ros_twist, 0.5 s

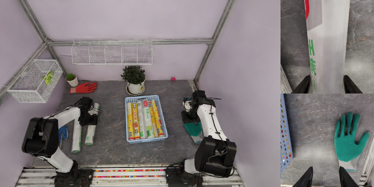R 277 -354 141, 20 3 -98, 10 -99 -1, 46. L 318 271 36, 19 1 -98, 4 -100 0, 59. Camera -114 -61 879, 63 -1 -77, -1 -100 0

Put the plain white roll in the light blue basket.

right_twist: {linear: {x: 0.000, y: 0.000, z: 0.000}, angular: {x: 0.00, y: 0.00, z: 0.00}}
right_gripper: {position: 0.046}
left_twist: {linear: {x: 0.000, y: 0.000, z: -0.026}, angular: {x: -0.01, y: 0.00, z: 0.00}}
left_gripper: {position: 0.019}
